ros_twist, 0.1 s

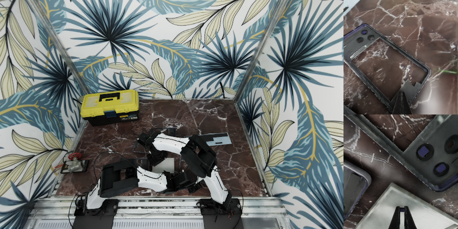R 225 12 16, -2 -2 -100, 58 -81 0, 6. L 125 -221 18, 27 -74 -61, -94 -35 0, 0. Camera -110 -61 878, 62 -1 -78, -1 -100 0

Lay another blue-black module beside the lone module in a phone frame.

right_twist: {linear: {x: 0.024, y: 0.033, z: 0.186}, angular: {x: 0.38, y: -0.29, z: -0.03}}
right_gripper: {position: 0.002}
left_twist: {linear: {x: 0.004, y: 0.000, z: 0.000}, angular: {x: 0.00, y: 0.00, z: 0.00}}
left_gripper: {position: 0.000}
